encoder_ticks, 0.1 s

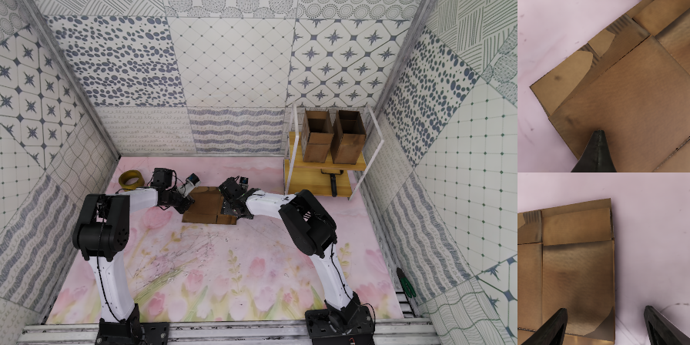R joints 40 124 85 -22 13 47, 415 -3 22, 48 13 -87, -13 -97 -22, 71. L joints -7 119 72 -12 22 35, 464 179 18, 41 -44 -80, -74 -67 -1, 0. Camera -133 -28 888, 64 -7 -76, -7 -100 2
2501,3460,3015,1795,2192,2586,71,1965,3399,2870,1906,2299,2450,0

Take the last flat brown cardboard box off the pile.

2516,3480,3054,1778,2206,2605,70,1964,3399,2867,1895,2295,2448,0
